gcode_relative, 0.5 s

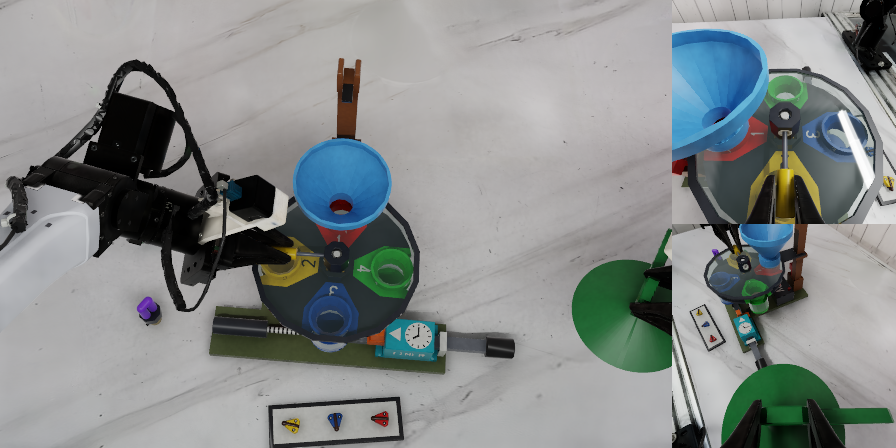R 199 -280 222, 42 67 -62, 85 -53 1, 31. L 279 65 138, -8 -86 -50, -100 9 0, 11. Camera -10 16 853, 41 -1 -91, -1 -100 1

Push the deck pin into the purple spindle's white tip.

T1 G91 G1 X0.0 Y0.0 Z0.0 A0.0 B0.0 C0.0 S0.0
T2 G91 G1 X-1.2 Y-13.0 Z1.0 A0.0 B0.0 C0.0 S0.0
